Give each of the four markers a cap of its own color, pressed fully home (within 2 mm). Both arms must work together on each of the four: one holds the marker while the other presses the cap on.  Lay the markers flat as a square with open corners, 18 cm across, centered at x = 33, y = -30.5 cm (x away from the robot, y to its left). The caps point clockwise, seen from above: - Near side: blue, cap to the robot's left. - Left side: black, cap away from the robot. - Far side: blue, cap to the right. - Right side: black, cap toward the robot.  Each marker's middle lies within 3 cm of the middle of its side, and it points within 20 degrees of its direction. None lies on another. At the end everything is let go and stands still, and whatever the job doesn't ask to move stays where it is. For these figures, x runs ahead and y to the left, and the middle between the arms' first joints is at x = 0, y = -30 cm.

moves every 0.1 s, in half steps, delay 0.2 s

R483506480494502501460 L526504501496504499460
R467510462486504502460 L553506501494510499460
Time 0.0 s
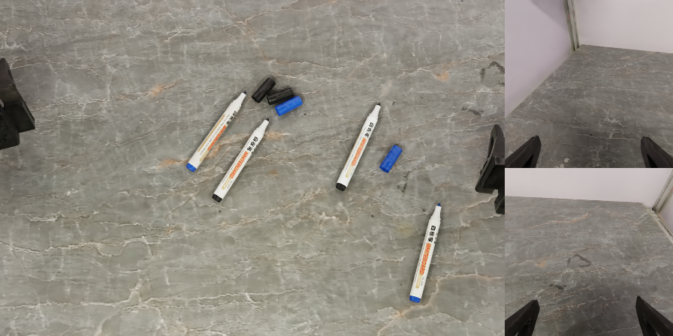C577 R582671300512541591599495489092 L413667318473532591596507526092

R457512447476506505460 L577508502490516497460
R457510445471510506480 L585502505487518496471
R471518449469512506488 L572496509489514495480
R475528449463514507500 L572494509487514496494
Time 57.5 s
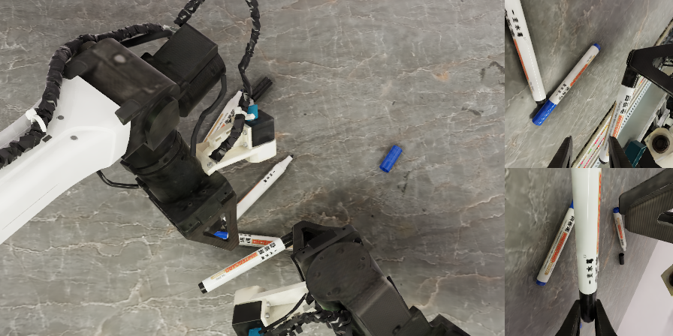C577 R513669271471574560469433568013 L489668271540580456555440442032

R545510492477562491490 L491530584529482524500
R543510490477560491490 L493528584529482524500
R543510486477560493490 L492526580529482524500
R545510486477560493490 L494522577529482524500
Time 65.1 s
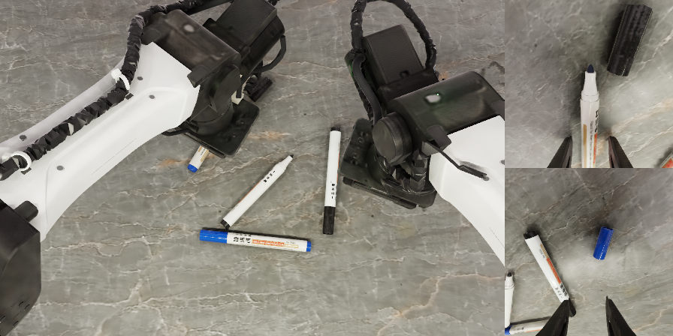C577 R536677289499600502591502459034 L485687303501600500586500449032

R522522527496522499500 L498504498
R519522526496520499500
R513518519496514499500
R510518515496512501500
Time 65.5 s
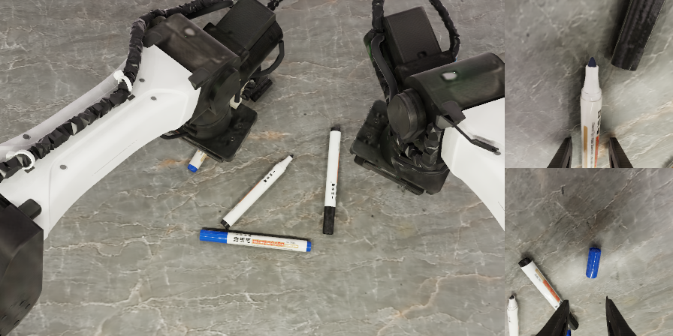C577 R540678293499600501586502449034 L485688302500600500586500449032

R508518513496510501500
R510520515496508501500
R508522517496506501500
R508522517496504501500
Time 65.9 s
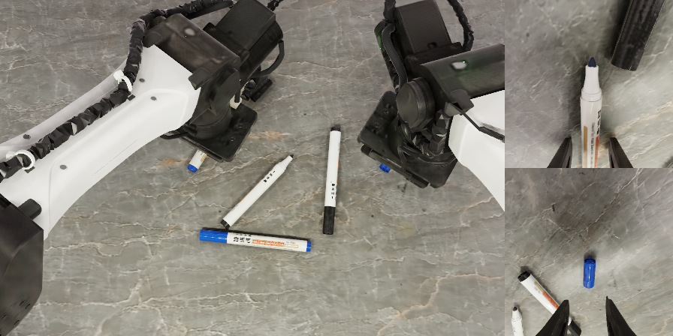C577 R541679294499600501584501445034 L485688302500600500586500449032

R506522515498504500500
R502518512
R499516510
R497516508
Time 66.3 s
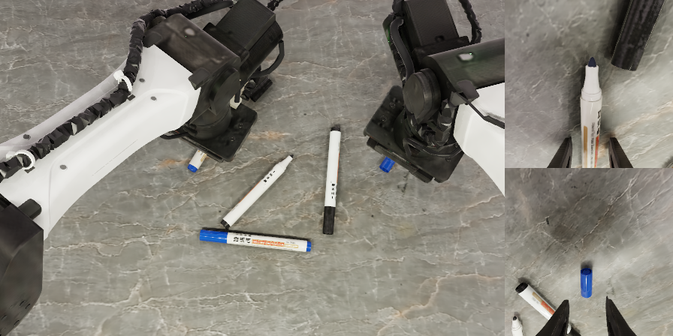C577 R543680296499600501582501443034 L485688302500600500586500449032

R497516508
R497516508
R497516508
R497514508
R497508506
R497500504
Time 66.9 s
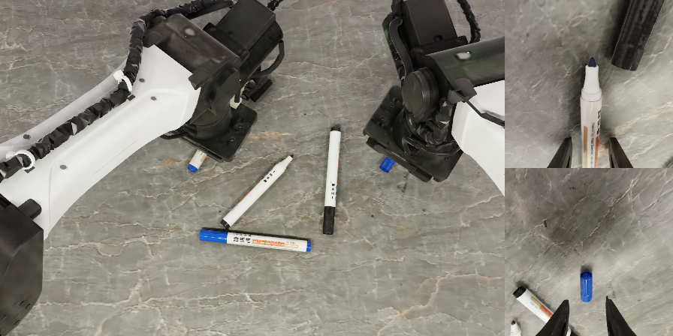C577 R543682296500600500582500443034 L485688302500600500586500449032

R498498502
hold
hold
hold
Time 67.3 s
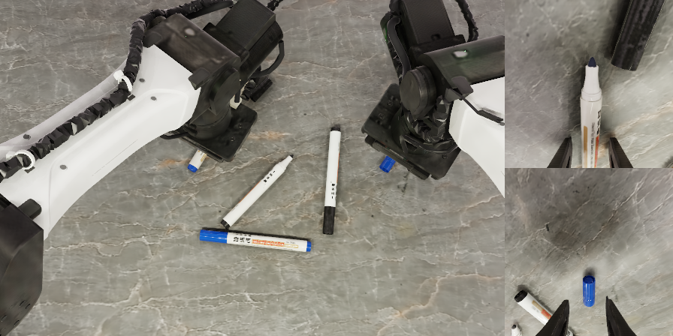C577 R543682297499600500582501443034 L485688302500600500586500449032

L500500500502502500468
L500500500502502500468
L500498500500500500486
L500498500500500498488
L500498500500500498488
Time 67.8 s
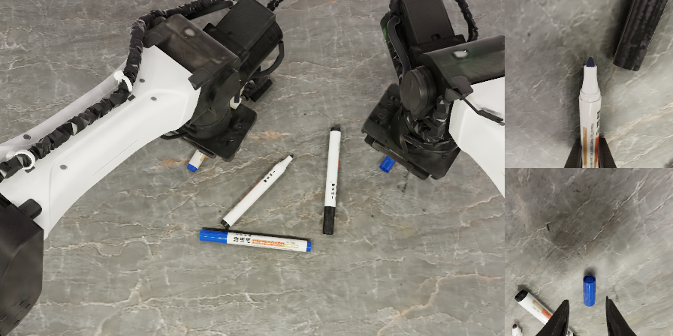C577 R542682297499600500582501443034 L485688302500600500586500449013

L500498500500500500488
R502506500 L502480498
R502512502 L502462498
R502520502 L501444496499502494490
R502528500 L503424494499506490490
R501534496 L505420479496510482490
R501536494 L509412464493514475490
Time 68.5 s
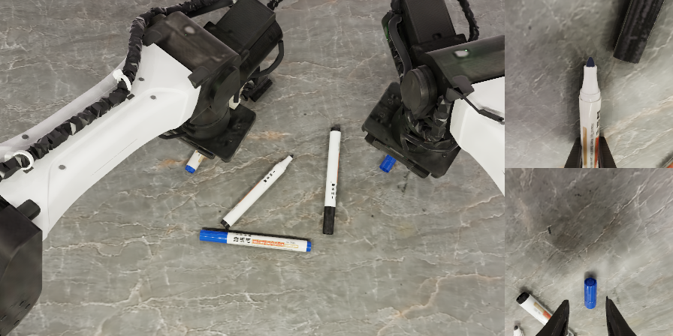C577 R543683298499600501582502443034 L484686300499600496585499448013

R501534492 L510414452492516471490
R501528494 L506428441488516469490
R503522492 L502446437484516470490
R503516492 L504454437484518470490
